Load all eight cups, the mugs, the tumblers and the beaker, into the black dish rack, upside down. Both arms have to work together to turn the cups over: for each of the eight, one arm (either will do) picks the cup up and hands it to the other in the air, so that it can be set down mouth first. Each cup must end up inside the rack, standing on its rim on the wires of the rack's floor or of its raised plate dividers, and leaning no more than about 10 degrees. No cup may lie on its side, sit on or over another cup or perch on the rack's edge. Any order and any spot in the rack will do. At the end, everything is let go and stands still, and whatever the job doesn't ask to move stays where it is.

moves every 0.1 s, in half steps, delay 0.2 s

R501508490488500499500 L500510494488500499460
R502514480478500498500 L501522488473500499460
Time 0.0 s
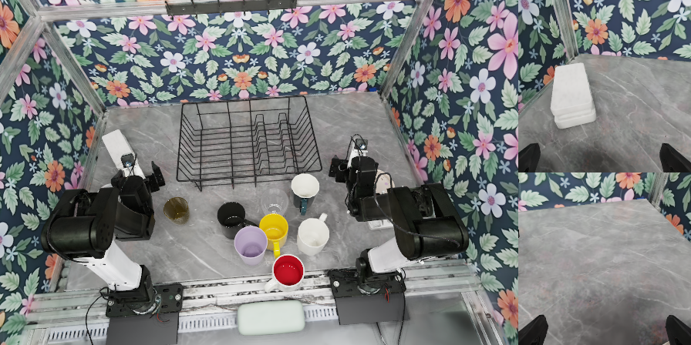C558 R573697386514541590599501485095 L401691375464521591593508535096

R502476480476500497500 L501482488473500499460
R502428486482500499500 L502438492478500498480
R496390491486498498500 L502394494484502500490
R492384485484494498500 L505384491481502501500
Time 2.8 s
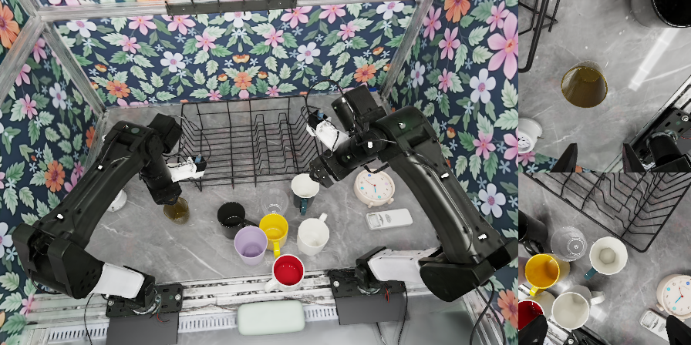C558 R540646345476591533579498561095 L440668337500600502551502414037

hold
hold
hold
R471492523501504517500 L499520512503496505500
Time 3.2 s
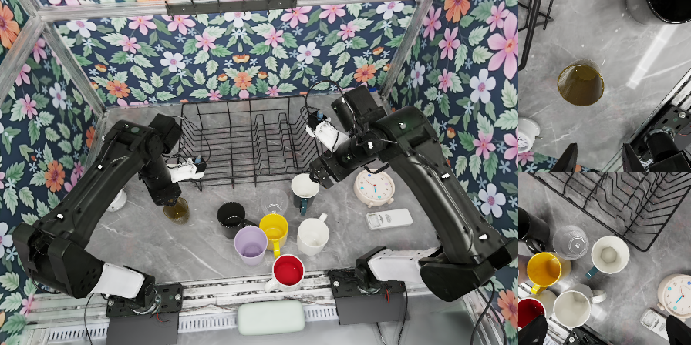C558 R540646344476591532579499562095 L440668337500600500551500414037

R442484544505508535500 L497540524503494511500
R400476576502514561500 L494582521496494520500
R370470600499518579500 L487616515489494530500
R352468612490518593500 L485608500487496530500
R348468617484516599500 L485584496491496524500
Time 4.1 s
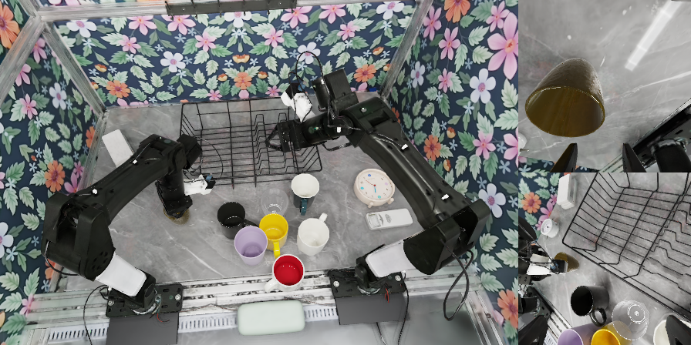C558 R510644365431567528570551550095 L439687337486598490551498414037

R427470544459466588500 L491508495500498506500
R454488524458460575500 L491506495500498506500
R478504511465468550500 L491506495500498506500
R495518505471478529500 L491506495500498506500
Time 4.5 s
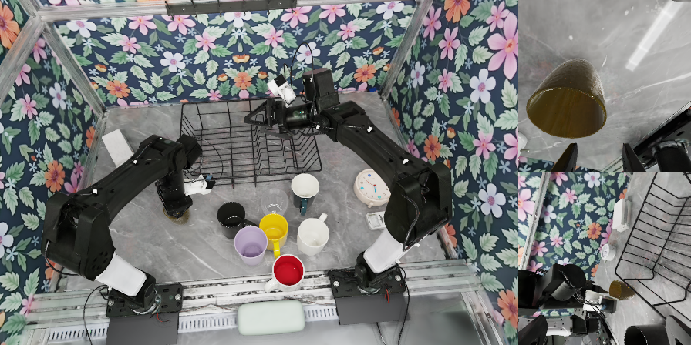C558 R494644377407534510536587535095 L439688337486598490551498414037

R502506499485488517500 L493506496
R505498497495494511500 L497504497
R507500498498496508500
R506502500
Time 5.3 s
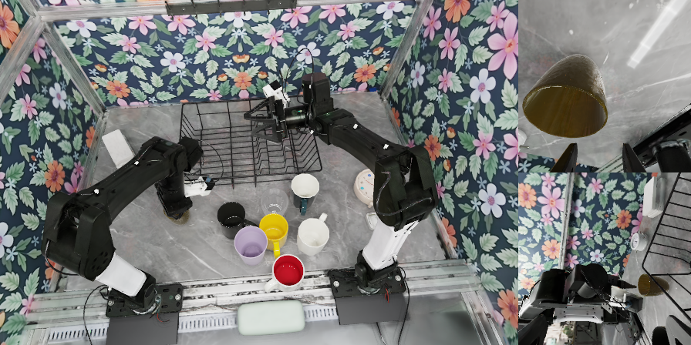C558 R492646378402518495516596523095 L438689336483598490552500415037

hold
hold
R500504500
hold
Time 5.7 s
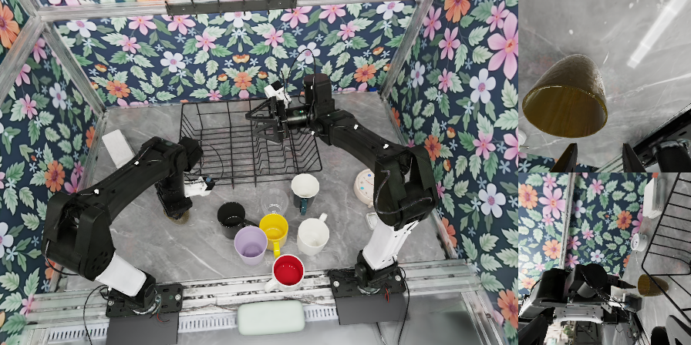C558 R493647379402517495516596523095 L438689336483598490552500415037

hold
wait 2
L506516508505500497500
L512534516510500494500
L513560514510500494500
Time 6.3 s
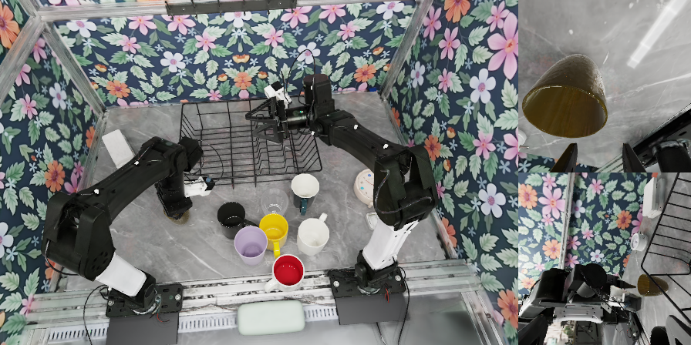C558 R493647379402517495516596523095 L438689336483598490552500415037

L511574512507500496500
L505566504502498499500
L501552496498498501500
L502532501
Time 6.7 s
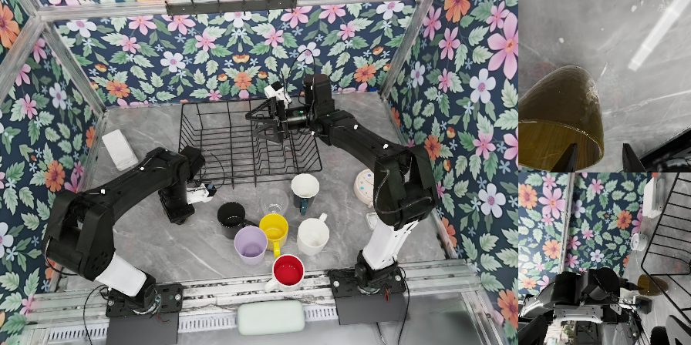C558 R493647379402517495516596523095 L438698335484598491551501414037

L501518502
L503510505
L501508502
L500508500
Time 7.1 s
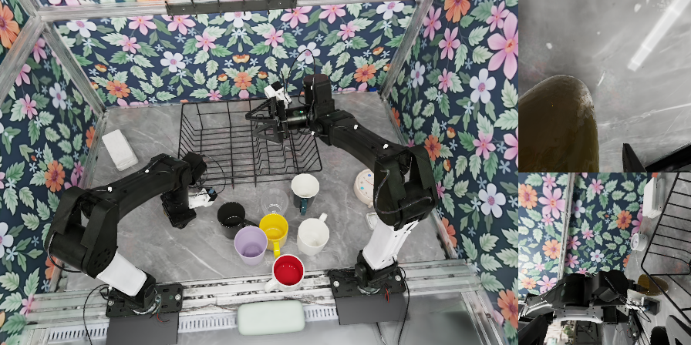C558 R493647379402517495516596523095 L438702335483598491552501414037

L500506500
L500506500
hold
hold
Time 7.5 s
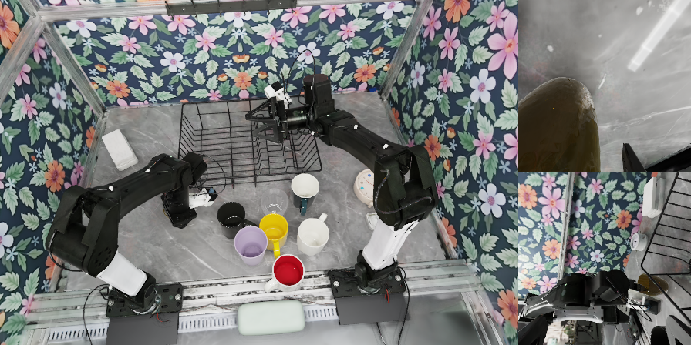C558 R493647379402517495516596523095 L438703335483598490552501415037

hold
hold
L500498500500500500464
L500500500500500500464
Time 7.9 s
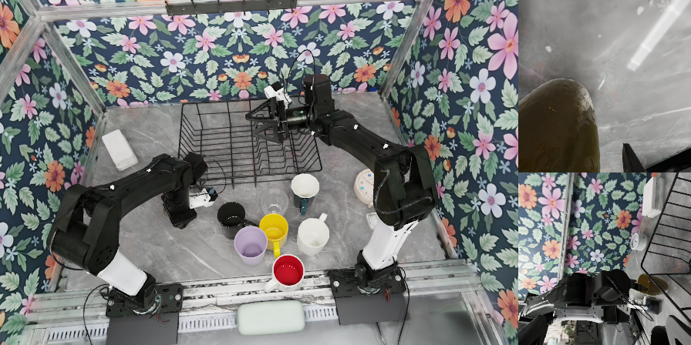C558 R493647378402517495516596522095 L438703335483598490552500415037

L500500500500500500486
L500498500500500500494
L500498500500500500494
L500498500500500500494
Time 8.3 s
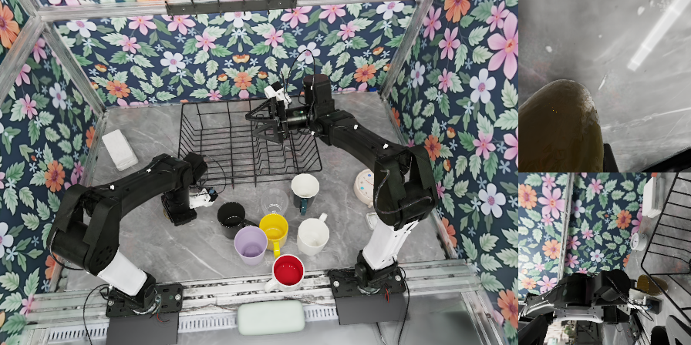C558 R493647378402517495516596522095 L438703335483598490552500415007

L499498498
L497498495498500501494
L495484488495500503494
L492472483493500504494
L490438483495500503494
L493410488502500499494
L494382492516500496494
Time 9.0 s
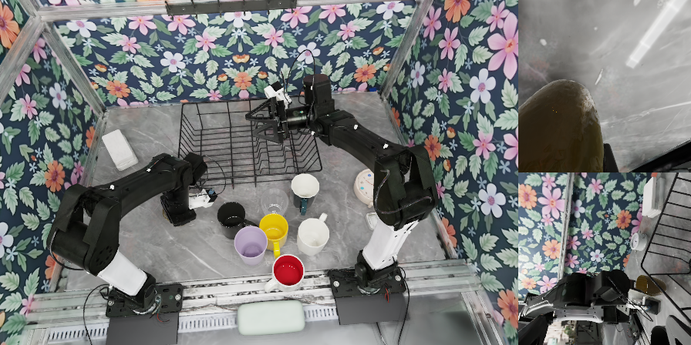C558 R493647378402517495516596522095 L438702334482598488552499415007

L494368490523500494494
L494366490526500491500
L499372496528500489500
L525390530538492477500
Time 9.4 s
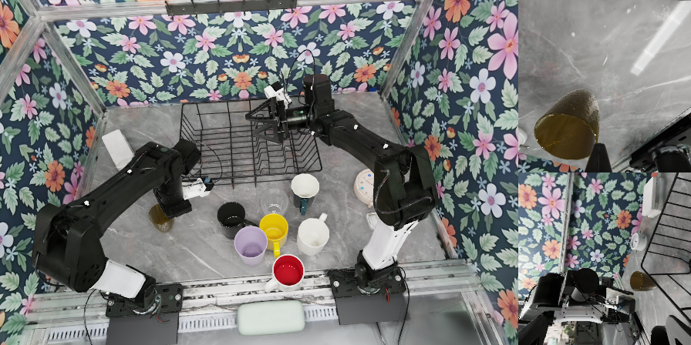C558 R493647378402517495516596522095 L438685335486599498552505415000

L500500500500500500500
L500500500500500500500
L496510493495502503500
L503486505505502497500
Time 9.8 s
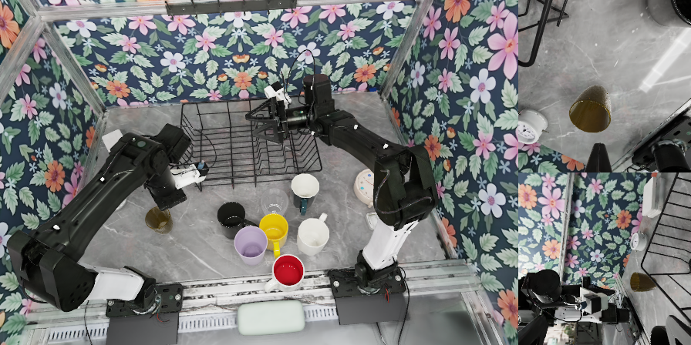C558 R493647378402517495516596522095 L439672336491599508554512417000

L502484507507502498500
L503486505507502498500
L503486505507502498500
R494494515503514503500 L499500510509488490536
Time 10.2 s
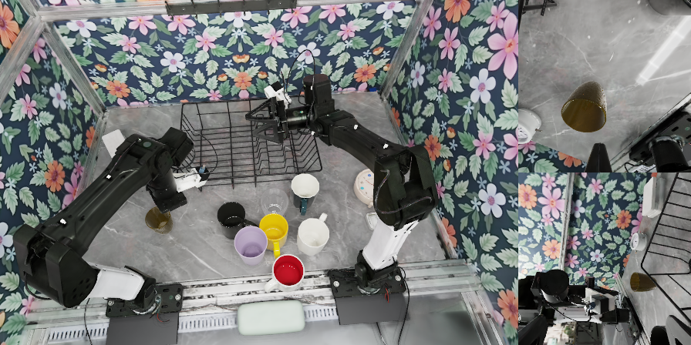C558 R493647378402517495516596523095 L439674335490599506554510416000

R488488528505530505500 L496514515511474482536
R487482523500550516500 L475548507508450477523
R487462511496564528500 L455578496503430474500
R495442482490564543500 L456578486500436479500
R507422469489562553500 L469560485499448483500
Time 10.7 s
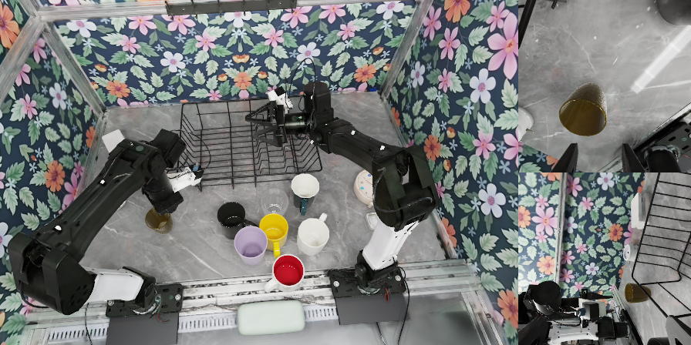C558 R492654381402519509520597515095 L435678334494600507566509425036

R513434468489546547500 L489532495503472488500
R515454469488530534500 L496516499502486492500
R510454486497518526500 L501508502504494495500
R505452495503510519500 L501506502501496496500
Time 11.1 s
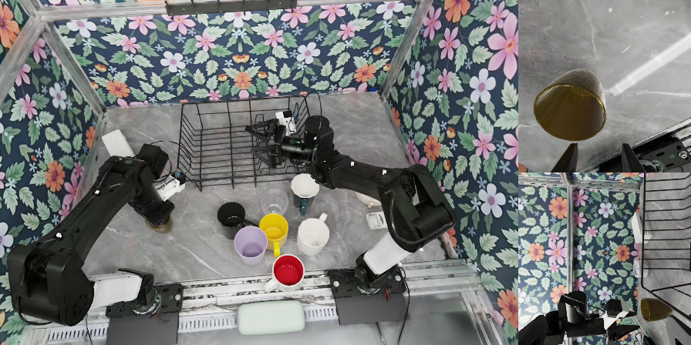C558 R492656374406510532510599498095 L429686330498600503582503443036

R501448498508506515500 L501506502501496496500
R499448498511504513500 L501506502
R499452496511502512500 L501506502
R500452494511502512500 L499506502
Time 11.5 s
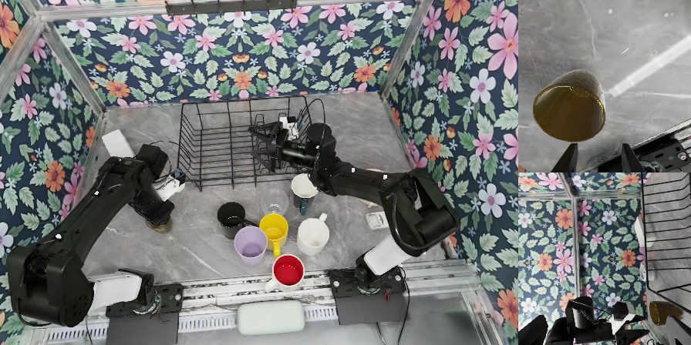C558 R493656373407508536506600493095 L429686330499600503583503444036

R500458494510500509500 L499506502
R499468496509500507500 L499504502
R498484499
R499496502
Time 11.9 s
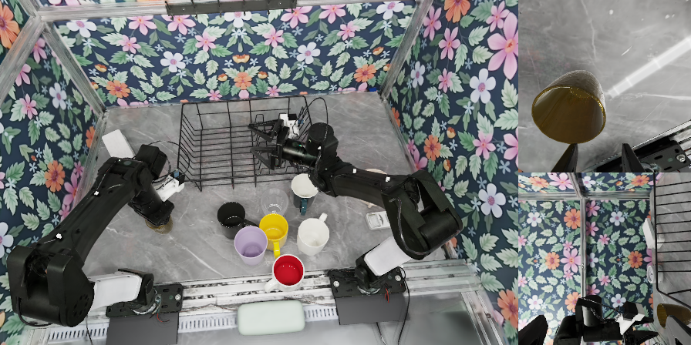C558 R493651373407503537502600497095 L429687330500600503583502445036

hold
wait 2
L504512507502498501500
L508524515504498499500
L510544517
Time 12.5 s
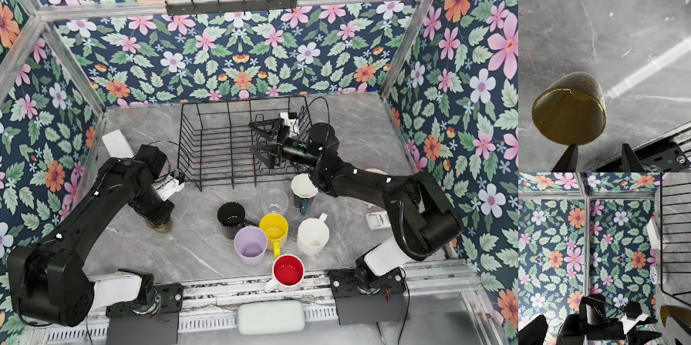C558 R493650372407501537500600498095 L429687331500600504584502445036

L510558517
L509564513500500500500
L507562510
L507550504498502501500
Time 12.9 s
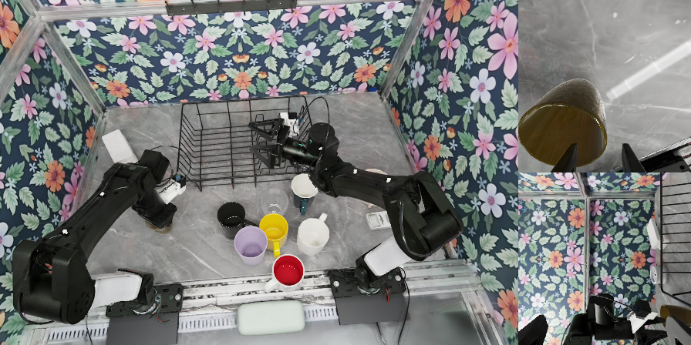C558 R493650372407501537500600498095 L429694331500600504585502447036

L505540497496504501500
L504524499
R498504499 L504512499
R498504499 L504504501
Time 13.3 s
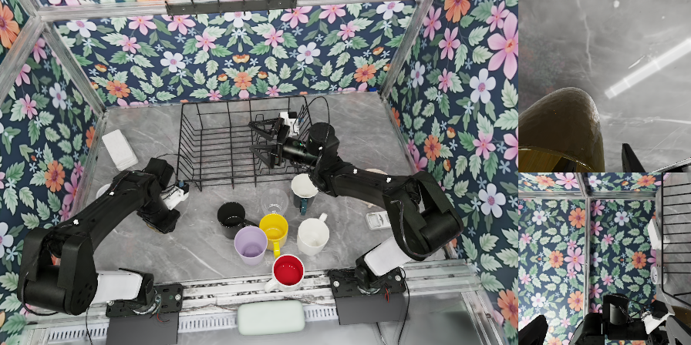C558 R493650372407501537500600499095 L429702330500600502585501447036

L504504499
R500504500 L504504499
L502504499
L503504497
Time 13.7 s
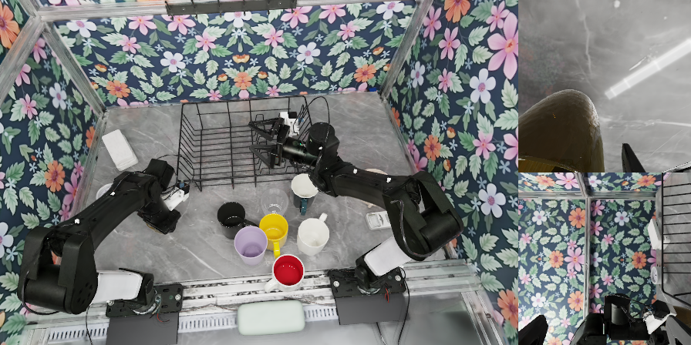C558 R493650372407501537500600499095 L429703331500600502585501447036

hold
hold
hold
hold
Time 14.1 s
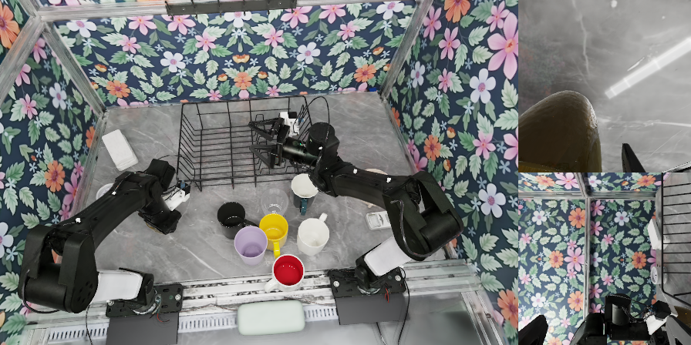C558 R493650372407501537500600499095 L430703331500600501585501447036

hold
L500500500500500500464
L500500500500500500464
L500500500500500500486
L499500502499500502495
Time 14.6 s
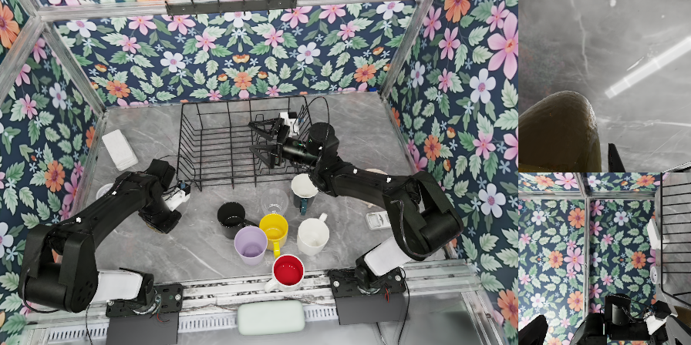C558 R493650372407501537501600498095 L430703330500600501584501446010

L499498502500500500495
L499498502500500500495
L499498498
L497498495498500501495
L496486484493500502495
L493474475489500503495
L492432471489500503495
L494392471493500502495
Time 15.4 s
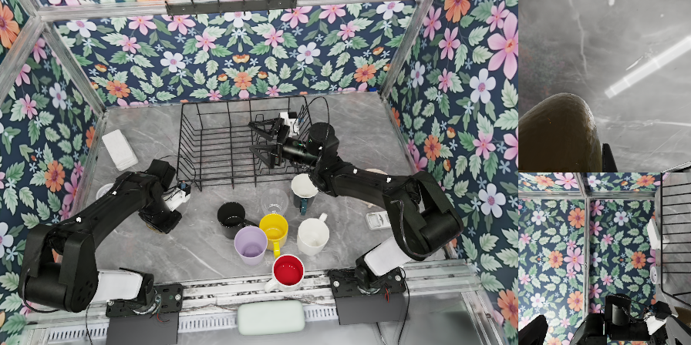C558 R493650372407501537501600499095 L430703330500600500584500446006

L497348487509498498495
L500328492516496494495
L518338526530488483495
L534356557541480474495
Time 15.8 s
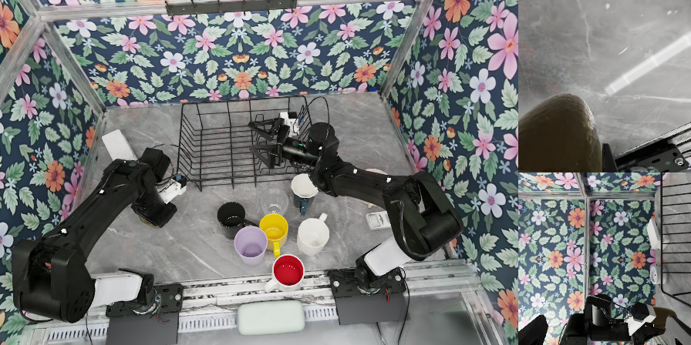C558 R493650372407501537501600499095 L430687330500600502584501446006

L563398609549466451495
L588422652556454433495
L605436679558452412495
L615430697559452400495
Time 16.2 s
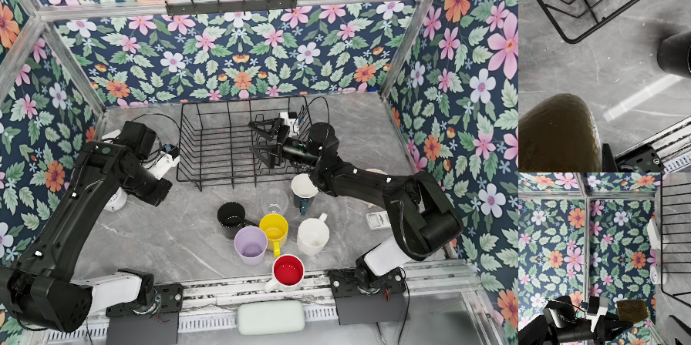C558 R493650372407501537501600499095 L436667339513596523589500454006

L616414686554460389495
L615394676552468382495
L608370649549482379495
L603352622547494378495
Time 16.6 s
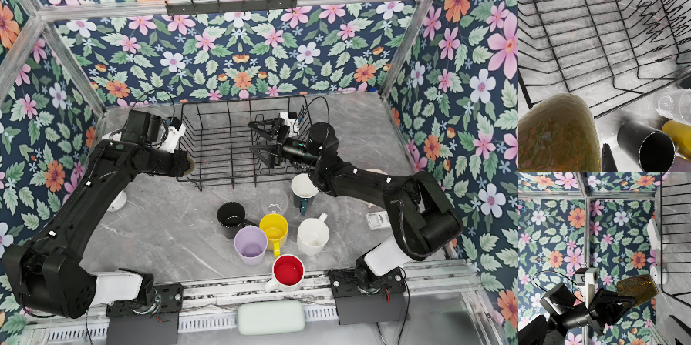C558 R493650372407501537501600499095 L450665362541578547591468473006

L591342584544510381495
L579338551540524387495
L564344510535538400495
L554350478534548410495
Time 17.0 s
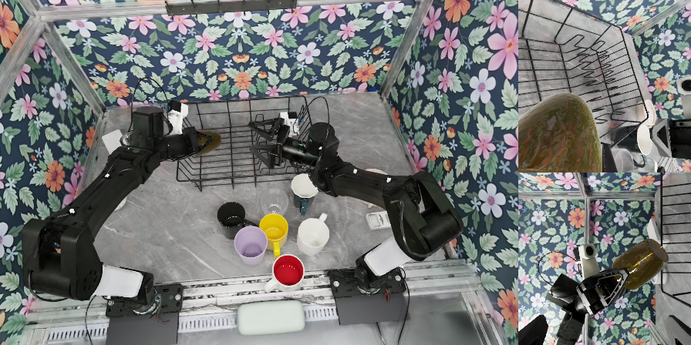C558 R493650372407501537501600499095 L465658378569543558565427476006

L541374449529552427495
L530400430525554441495
L515432440516542459495
L504458457511528474495
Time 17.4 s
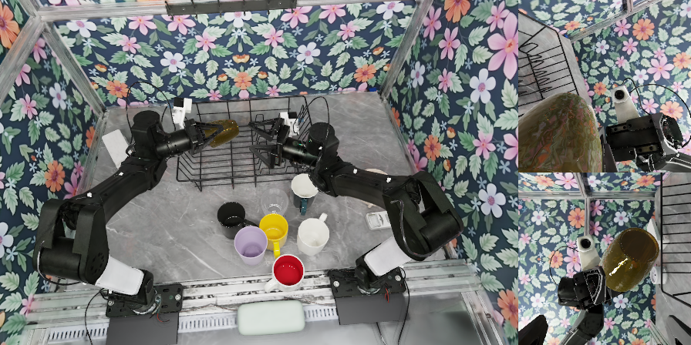C558 R493650372407501537501600499095 L473650378589508546525408468006

L497460474513516485495
L492460483517508492495
L493460490518502495495
L491464493518500495495
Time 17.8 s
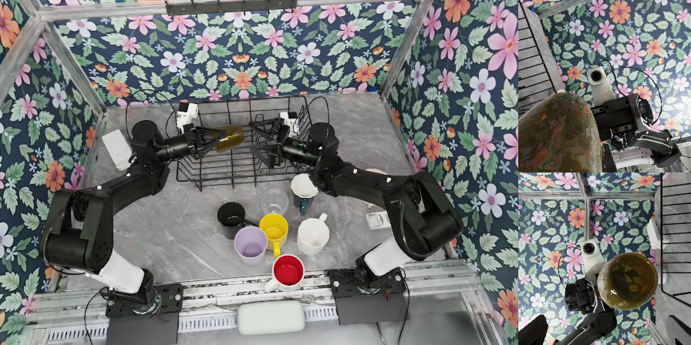C558 R493650372407501537501600499095 L476649373594497533508405469006

L491464495518500495495
L491464495518500497495
L493468496518498497495
L497474497515498498495
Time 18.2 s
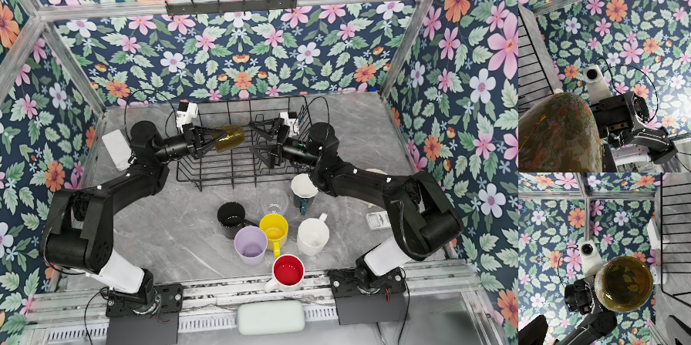C558 R493650372407501537501600499095 L475647372595496532506405468006

L499478496511500497495
L499482496507500498495
L499488498
L499492498
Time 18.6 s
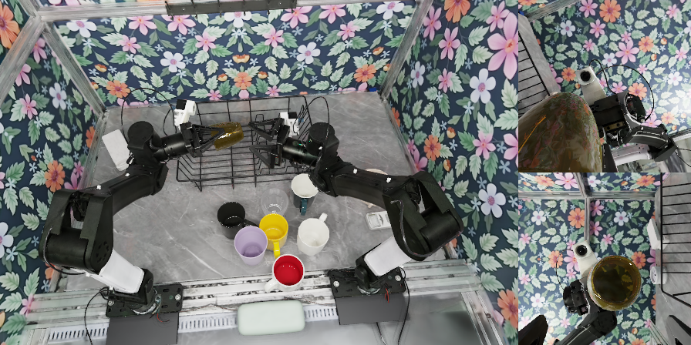C558 R493650372407501537501600499095 L475645372595493531505407463006

L498496499
hold
hold
hold
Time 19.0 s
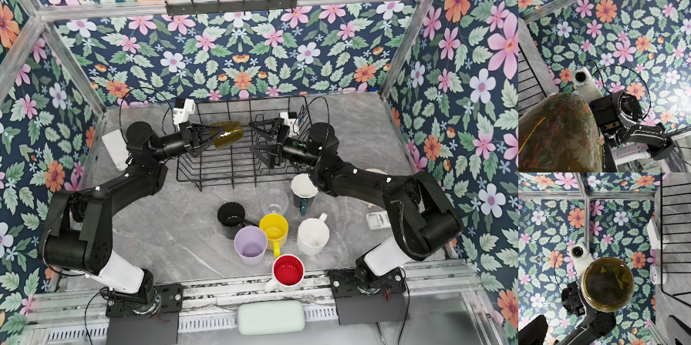C558 R493650372407501537501600498095 L475644372595492531505408462006

hold
R488502505
R478504511499502498500
R460500516
R446488520
R441484525504502499500
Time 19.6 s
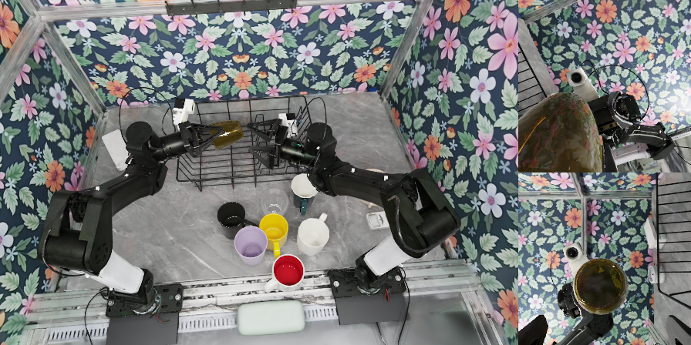C558 R491652373407503537502600497095 L475644372595492531505408462006

R442488527
R454492524
R462492518502504501500
R478492512
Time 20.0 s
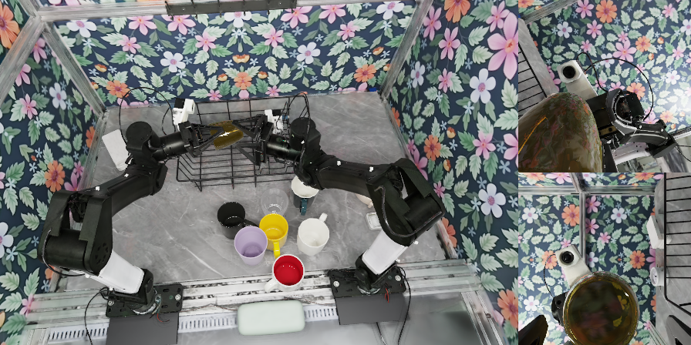C558 R482651376406503535503600497095 L475644372595492531505408462006

R489488509
R496488507
R496486505
R496486505
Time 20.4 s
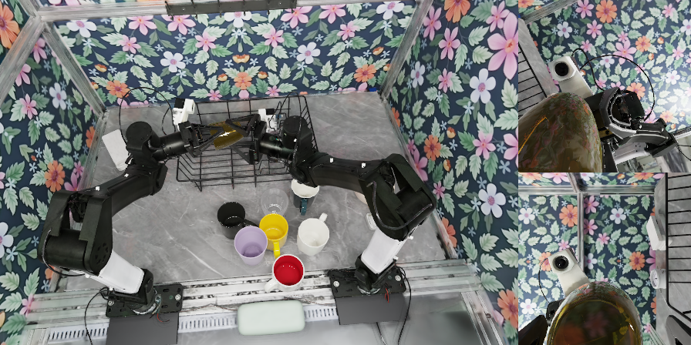C558 R478652377406504535503600497095 L475644372595492531505408462006

R496486505
R497488503
R498494501
hold
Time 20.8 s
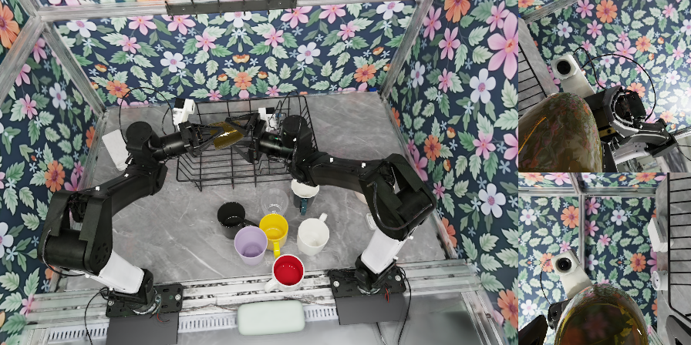C558 R478651378407503536502600498095 L475644372595492531505408462006

hold
hold
R501498498502500501460
R501498498500498500460
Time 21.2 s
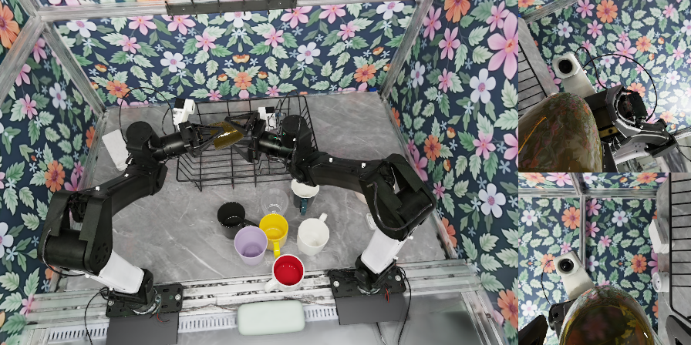C558 R478651378407503537502600498095 L475644372595492531505408462006

R501498498500498500460
R501498498500498500460
R501498498500498500460
R501500498500498500460
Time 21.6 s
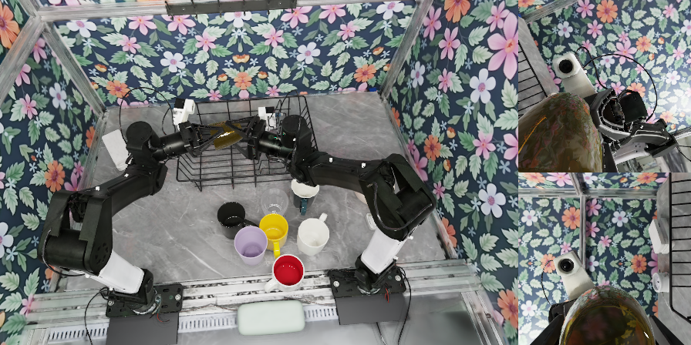C558 R478651378407503537502600498066 L475644372595492531505408462006

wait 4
L500500500502500501531
L501500498502500501531
R504498499 L492498492502502501522
R510496501501498502490 L483496485504504501500
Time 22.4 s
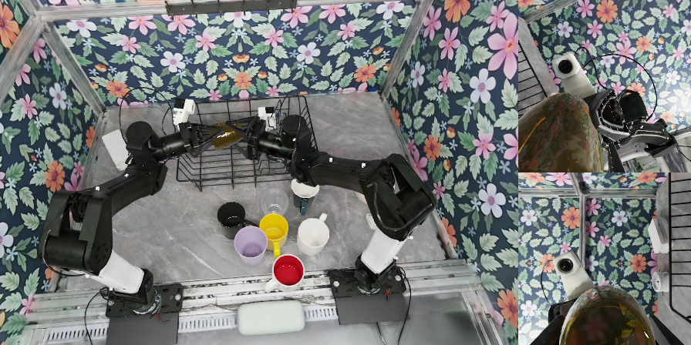C558 R478651378407503536503600498066 L475644372595492531505408462025

R524500509502500501490 L460500478502504501500
R539504515501502498490 L444504470499504502500
R541522545502510484490 L452518472491500504500
R534540564506518473490 L469528477484496504500
